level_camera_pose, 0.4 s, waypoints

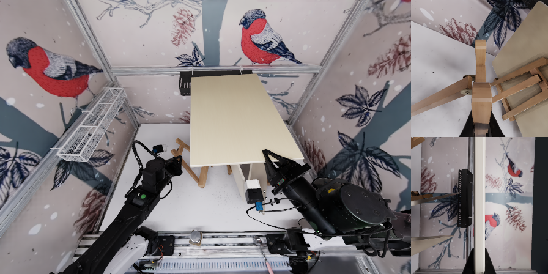R 163 336 216, -43 0 90, -2 -100 -1, 8. L -128 580 356, 33 36 88, 84 -53 -10, 13. Camera 797, -1 77 64, 100 1 0
R541584304457500590498400499008 L468645339533536588584447490013

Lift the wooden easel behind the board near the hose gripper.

R541584304457500590498400499000 L453633338544510589537407492000
